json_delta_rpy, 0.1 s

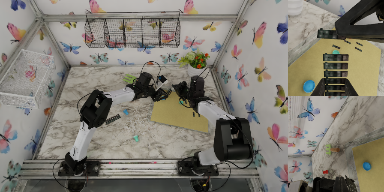R 412 -214 168, 78 40 -49, -25 -52 -82, 1. L 394 -157 110, 13 -87 -47, -92 -28 27, 31. Camera -142 -29 878, 57 0 -82, 0 -100 0

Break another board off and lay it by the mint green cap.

{"right": {"position": {"x": -9.4, "y": -13.0, "z": -14.3}, "rotation": {"roll": 1.2, "pitch": 2.7, "yaw": -1.6}, "grip": 0.00}, "left": {"grip": 0.22}}
